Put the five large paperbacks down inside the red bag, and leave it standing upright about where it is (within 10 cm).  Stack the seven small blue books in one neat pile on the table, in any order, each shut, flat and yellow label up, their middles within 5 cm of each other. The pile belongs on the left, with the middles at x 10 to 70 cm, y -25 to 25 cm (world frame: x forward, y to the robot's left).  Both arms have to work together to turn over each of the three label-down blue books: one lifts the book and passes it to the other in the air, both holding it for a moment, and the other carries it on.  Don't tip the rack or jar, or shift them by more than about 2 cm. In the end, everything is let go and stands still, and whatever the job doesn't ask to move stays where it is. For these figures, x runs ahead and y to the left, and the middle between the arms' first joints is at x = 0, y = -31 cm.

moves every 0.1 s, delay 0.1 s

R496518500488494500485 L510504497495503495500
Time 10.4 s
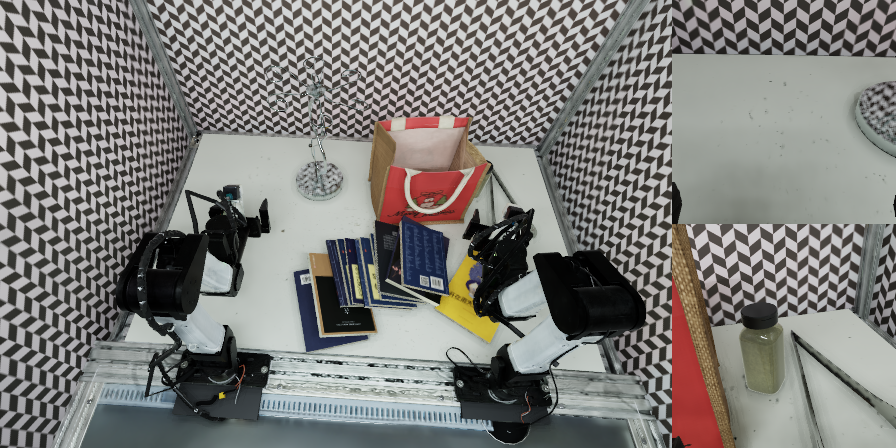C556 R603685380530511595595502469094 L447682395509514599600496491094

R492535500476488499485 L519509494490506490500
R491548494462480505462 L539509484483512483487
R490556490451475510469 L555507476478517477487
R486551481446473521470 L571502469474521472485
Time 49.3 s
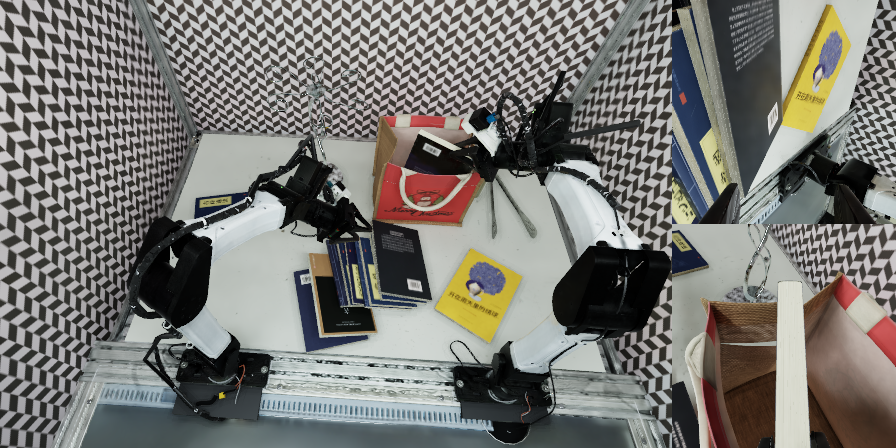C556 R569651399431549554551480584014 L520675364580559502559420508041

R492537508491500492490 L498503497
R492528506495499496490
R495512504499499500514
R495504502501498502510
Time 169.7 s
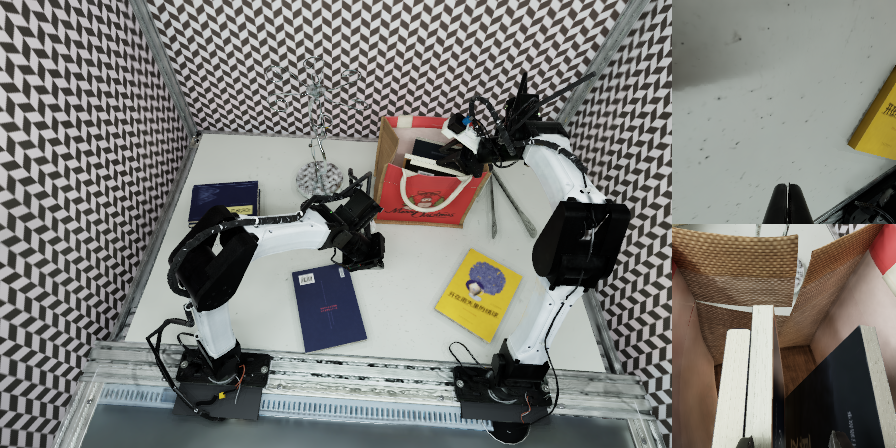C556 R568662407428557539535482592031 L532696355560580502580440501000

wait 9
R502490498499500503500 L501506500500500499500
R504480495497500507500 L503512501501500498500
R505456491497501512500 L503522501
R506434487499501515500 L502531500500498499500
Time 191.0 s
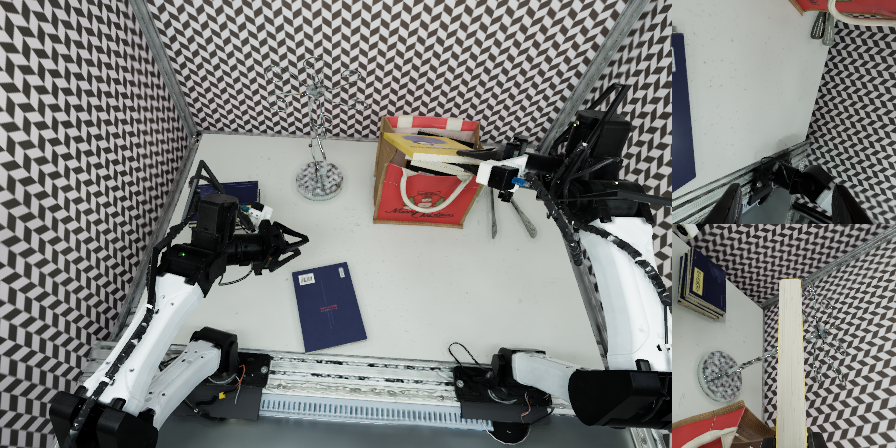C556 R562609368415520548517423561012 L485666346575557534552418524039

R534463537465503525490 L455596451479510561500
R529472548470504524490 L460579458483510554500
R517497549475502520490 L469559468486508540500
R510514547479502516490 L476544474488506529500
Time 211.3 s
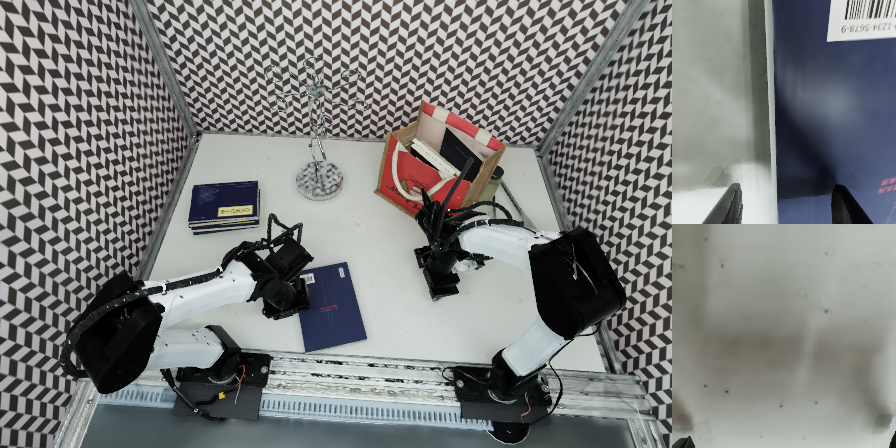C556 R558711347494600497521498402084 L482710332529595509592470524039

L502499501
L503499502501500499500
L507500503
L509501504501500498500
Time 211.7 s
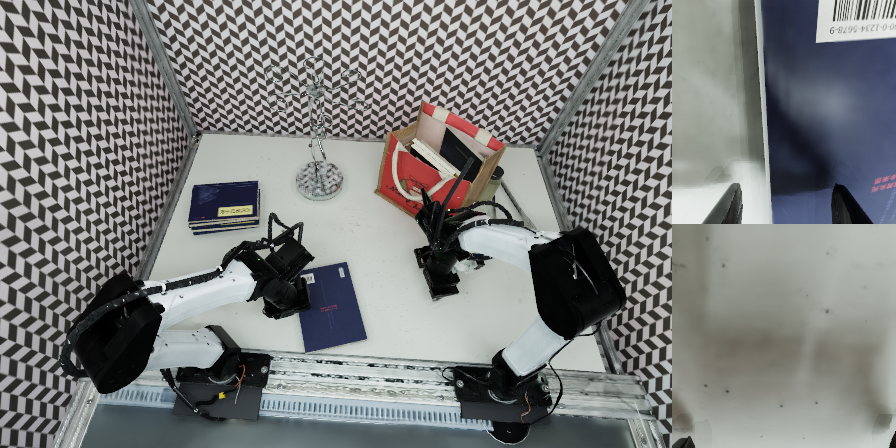C556 R558711347494600497521498402084 L483709333529595509592469523039

L513501505501499498500
L515502506501499497500
L520502507
L525501508501498497500
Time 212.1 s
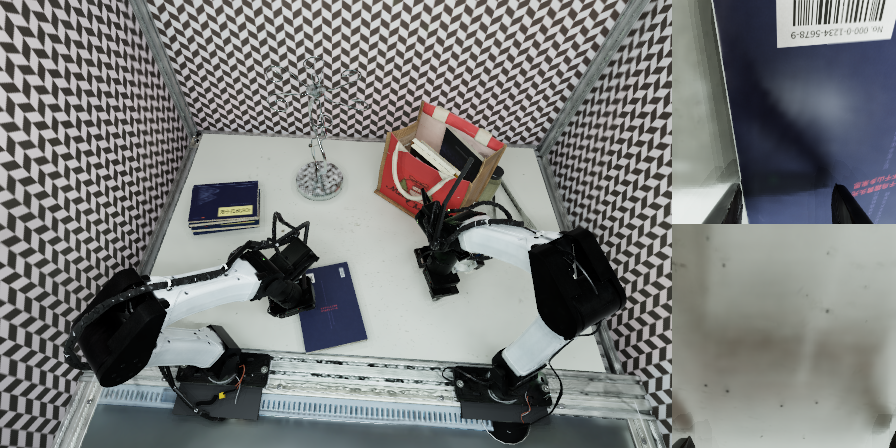C556 R558711347494600497521498402084 L486710333529595510592469523039

L537499511501498496500
L546497513502498495500
L554497515502498495500
L558497515501498495500
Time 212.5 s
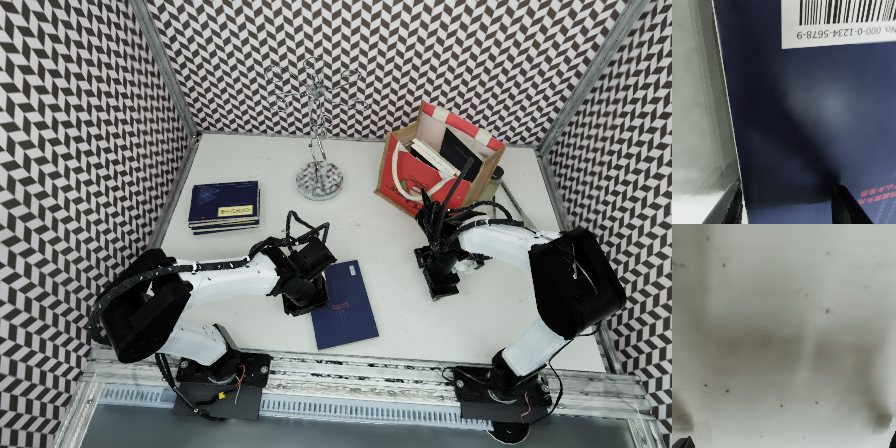C556 R558711347494600497521498402084 L496710335528596509593471523039

L557499514500498496500
L554501512499498498500
L552502511
L550502510500499499500
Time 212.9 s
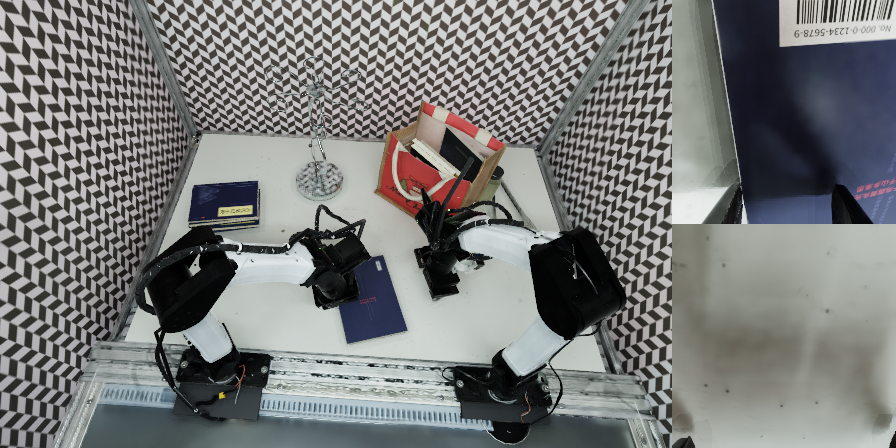C556 R558711347494600497521498402084 L513710339529595509593470523039

L541502508
L532503506500500500500
L518503504
L510503503499500502500
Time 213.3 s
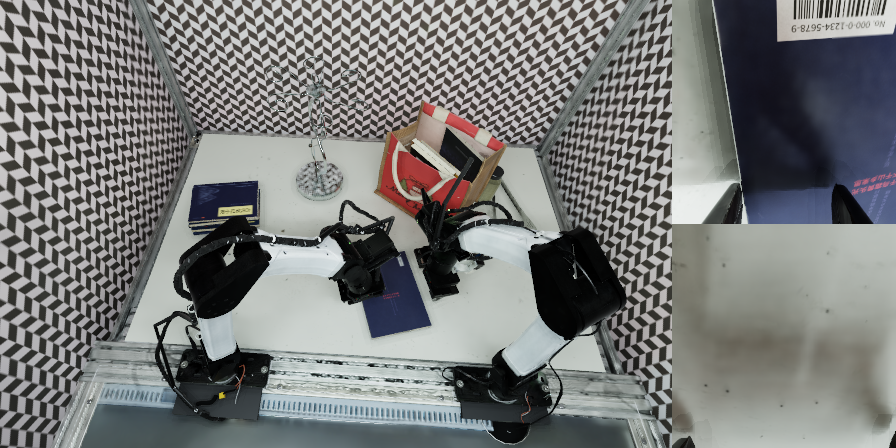C556 R558711347494600497521498402084 L525709342530595509592469523039

L504503502
L502503502
L501504501
L501504501
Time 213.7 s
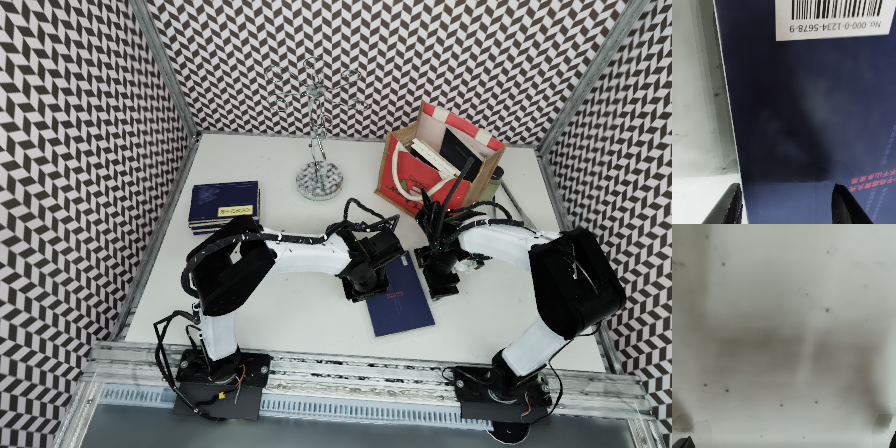C556 R558711347494600497521498402084 L526709342529595509593470523039

L501505501
L501505501
L501505501
L500504501
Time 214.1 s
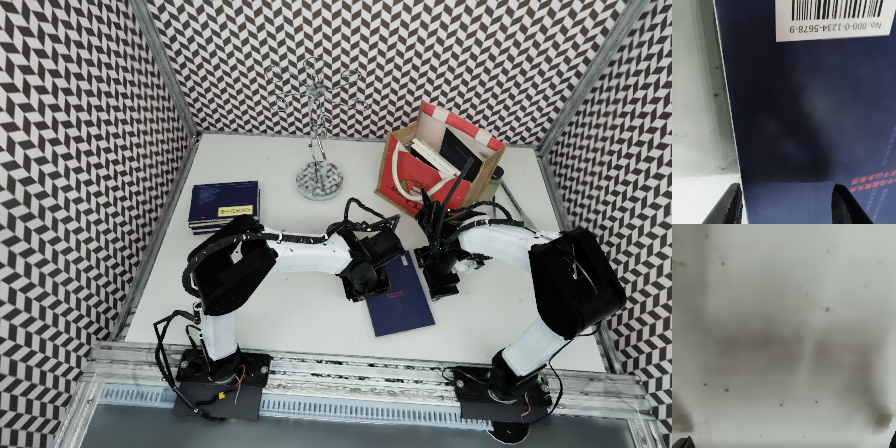C556 R558711346493600497521498402084 L526709342528596509593471523039

L500503501
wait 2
R501503496499501499500 L501499501501501497500
R503506492498501499500 L501496502501502494500
R503506492 L501492502503503487480
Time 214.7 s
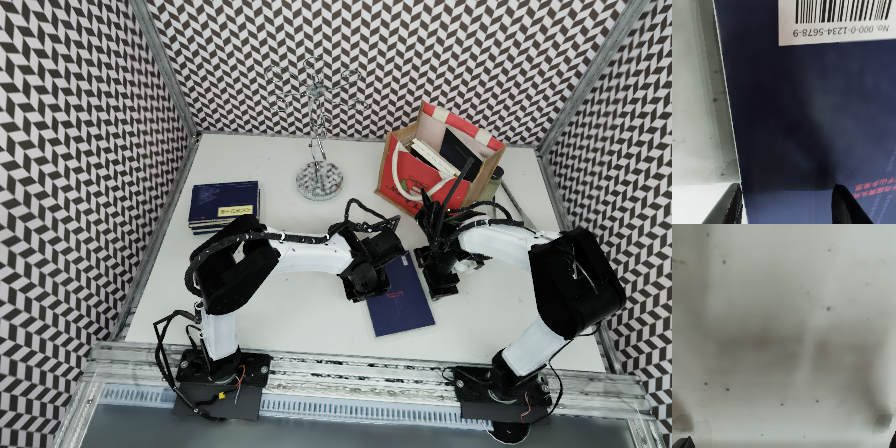C556 R558711347493600497522499402084 L526710342528595509593470523039

R503506492498501499500 L501487501505504480480
R502506492498502499500 L497483500508504472471
R500506492498502499500 L493484498509504468481
R500507491497502499500 L491491497507504472495
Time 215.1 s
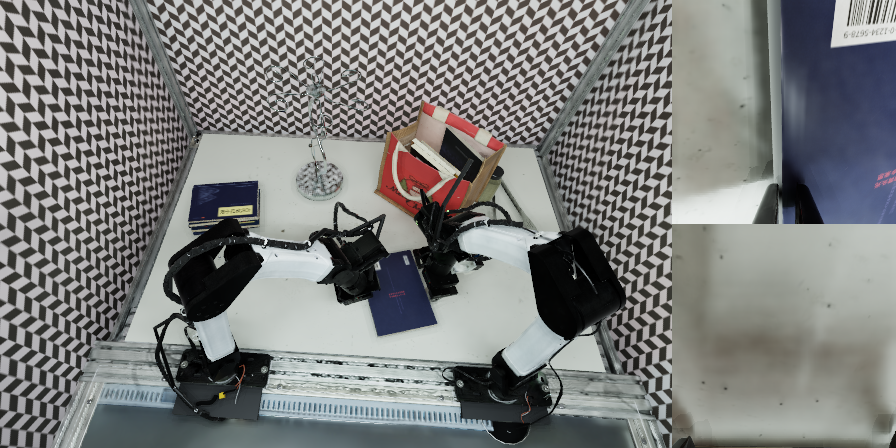C556 R557711346493600497522499402084 L522709342545588513586453521000

R501507491497502499500 L491499497505503479500
R499506493498501499500 L504501500503502486500
R497504495 L512500501502501491500
R493503496499500502500 L516498502501501494500
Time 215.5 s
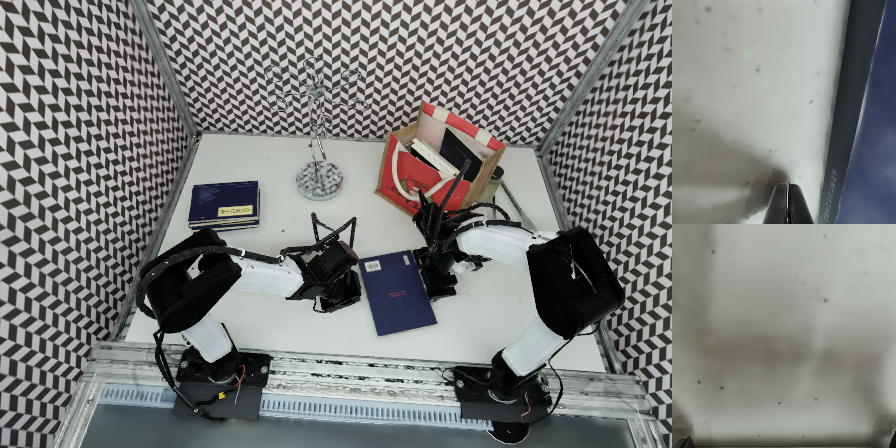C556 R557712346494600497520499402084 L519711341557581516578441519000

R489501498499499504500 L511502500500501497500
R484500498499499506500 L507498497499501497500
R479499498499498509500 L502496494499502497500
R481501496499497510500 L507487497501502493500
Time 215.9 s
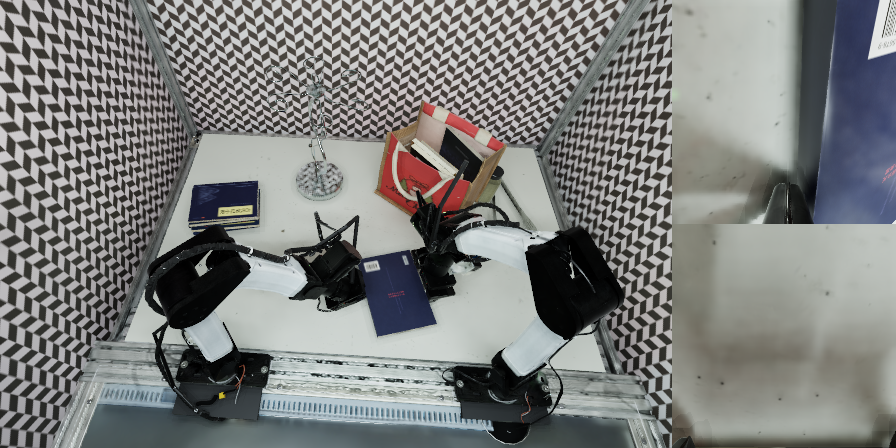C556 R556712346494600498521499402084 L521712342558580516577439519000

R484502493498497510500 L513478500502502488500
R485500493498497511500 L523460503506504478514
R485499494498497511500 L532442506509505469507
R486498494499497511500 L535430506512506461507
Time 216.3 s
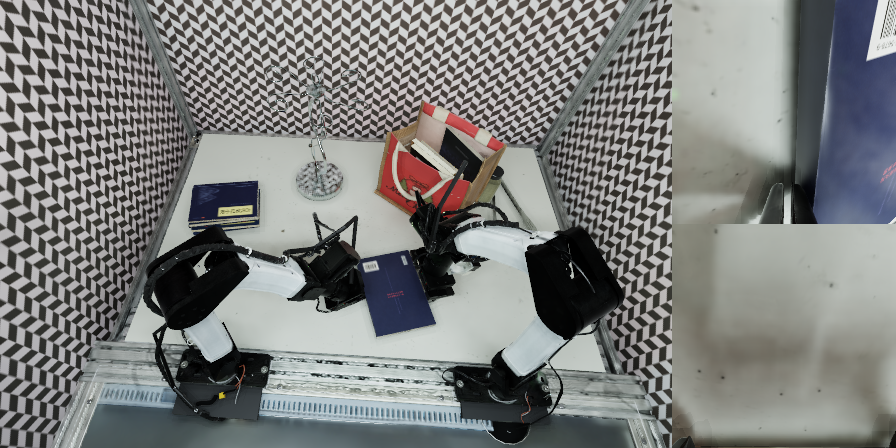C556 R556712346494600498521499402084 L520711342561577517575436519009

R487497494499497511500 L538421507514507455500
R489497495499497510500 L534427505514507454514
R491498495499498509500 L531432504514506454513
R493499495499498508500 L529439503513505457515
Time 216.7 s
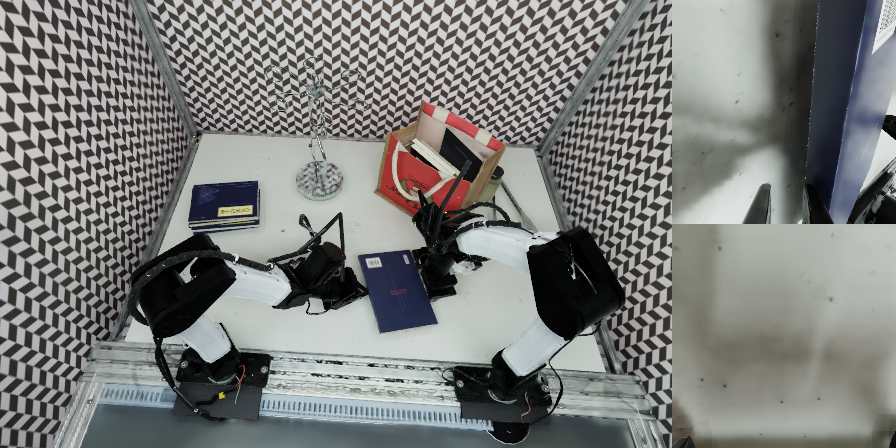C556 R557712346494600498522499402084 L521706342577561520559421516019

R495499495499498507500 L528443502512505459509
R496501494499499506500 L530447501510505464509
R497503494498499506500 L530449500509505467506
R496504494498500505500 L532449502509504471506
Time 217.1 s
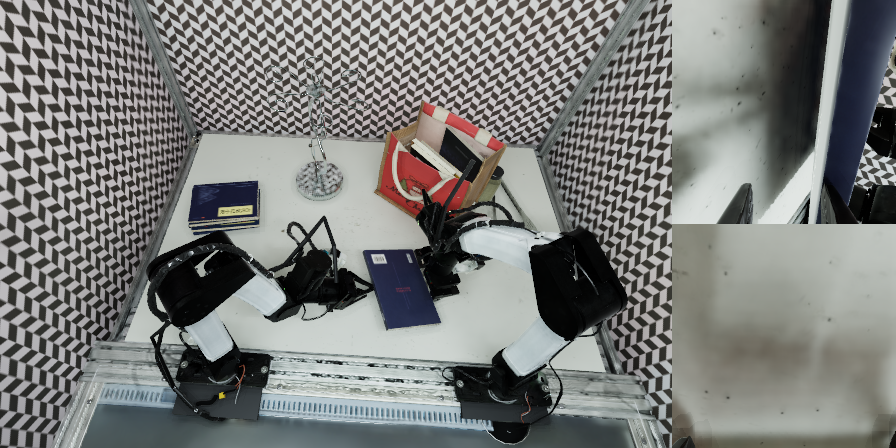C556 R559712347495600498522500402084 L525701343589540523538408513032

R494505495498500505500 L530455503508502475500
R493505495498500505500 L528465502505502482509
R492504496497501504500 L526472501503502486508
R493504496497501504500 L521476500502502491518
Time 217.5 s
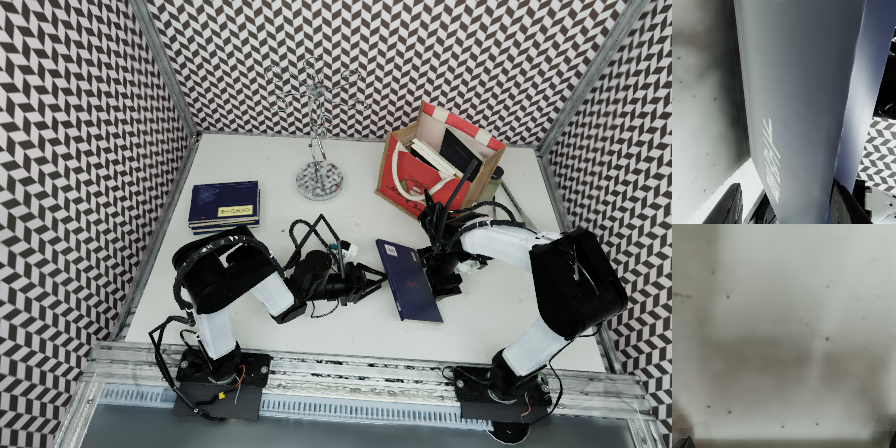C556 R560712347496600499521500402084 L533691345595520524519402507042

R494504496498501504500 L517477499501501495514
R494503496498501504500 L511483498501501501508
R497503497499501503500 L509484499502501505500
R497503497498501503500 L506489498501502512495
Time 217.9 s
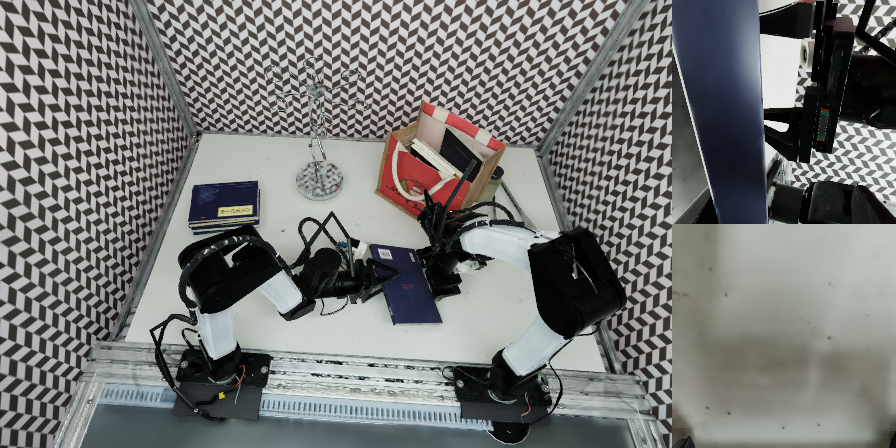C556 R560713347495600498521499402084 L537690345594524523522403510057

R497503497 L503497497499502520495
R498503497 L502501496498502526487
R498502497499501502500 L500504496497502530490
R498502496 L500507496498502527478
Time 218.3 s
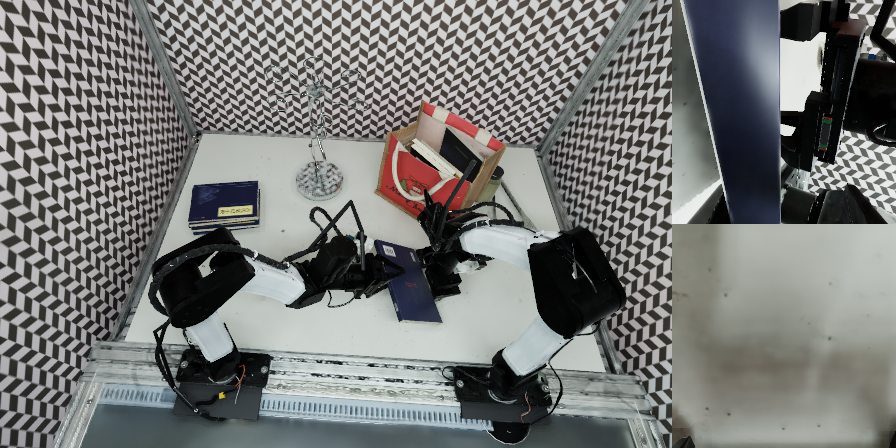C556 R560713347495600498521499402084 L540689345588543521541410512043

R499502496 L499510497498502523483
R500495497 L493515496499502516474
R502489497499499501500 L489518495499502511483
R509480496498498502500 L488513495500502506483
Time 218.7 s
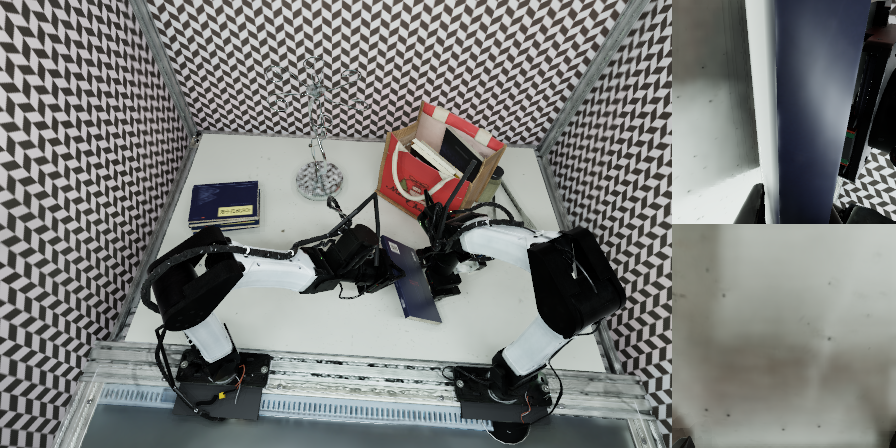C556 R560713347495600498520499402084 L539693345577561519559421515014

R514472495498496502500 L493499498501502499487
R520459497501490503495 L493494497501502499488
R526452501504485503495 L493489494500503499488
R519450499511472505481 L488478492500504497490
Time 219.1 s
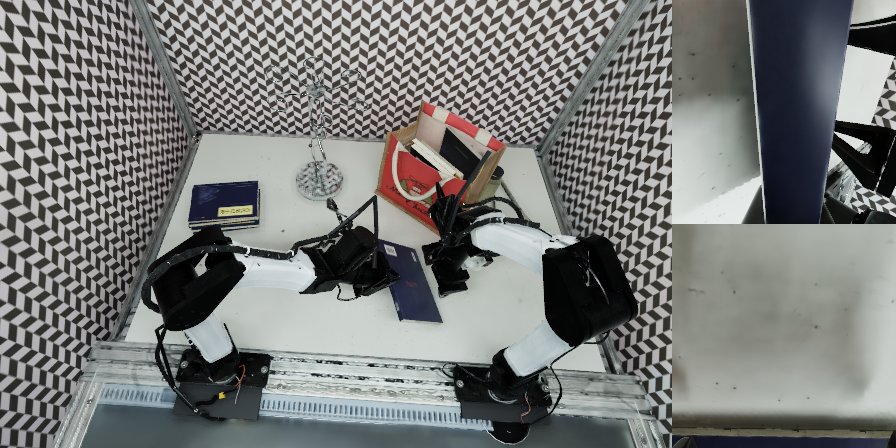C556 R563703348488599498525501403080 L539693345577561519559421515014

R511453495516460507484 L484468491500505495490
R496450496527447507477 L482448496504507484490
R487447501536440507484 L485429503508508473490
R483450502543438503489 L480420515510509464490
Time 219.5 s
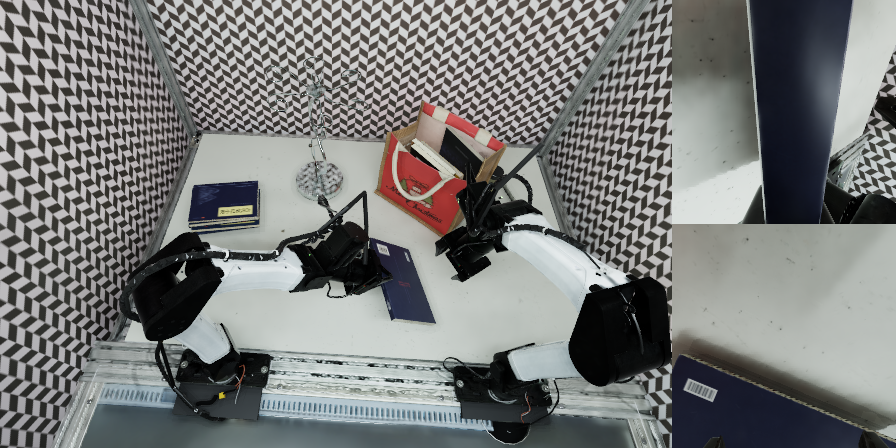C556 R564687347475596515561528425049 L531686345579558518556419517014

R483455503546438500500 L476415523512510458490
R482463505549441496500 L470418534513510458490
R481467507552443494500 L466421538515511460490
R481471507556446491500 L465420539517511463490
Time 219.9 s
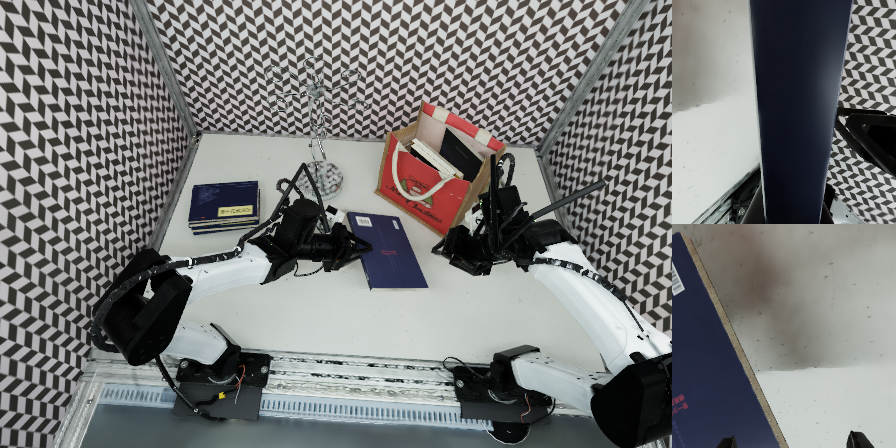C556 R560677345457583535586550488047 L519671360592530523527405516014

R481470508559449490500 L464423537518510466490
R481467508563451488500 L473438526516509474490
R481465509566454487500 L481447518514508480490
R480463508569456485500 L492456505514507487490
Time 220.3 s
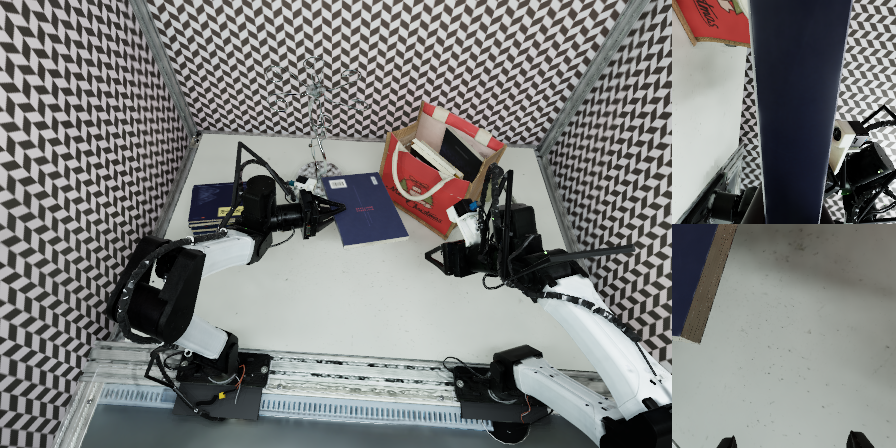C556 R556673346440564548578532553047 L506661376596507528503401513014

R479462506572458484500 L499464497512506492490
R479460504575462483500 L501471493511505495490
R479459502577464482500 L501474495511504496490
R480462502579468482500 L501474495511504496490
